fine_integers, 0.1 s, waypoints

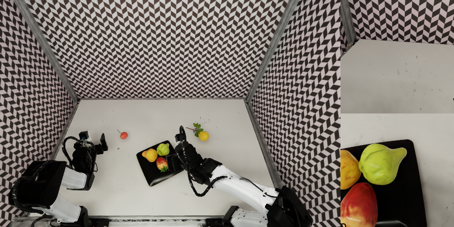R 265 -88 127, 63 33 -70, 37 -92 -11, 92. L 373 329 115, 98 16 -14, 16 -99 0, 92. Camera -112 -58 886, 64 0 -77, 0 -100 0
26511,-8773,12656,-26563,-4467,-10634,9160,37285,32925,11541,-22893,-1881,-19870,9160

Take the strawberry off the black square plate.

23691,-4867,12041,-27998,-5635,-8546,9160,37286,32925,11541,-22893,-1881,-19870,9160
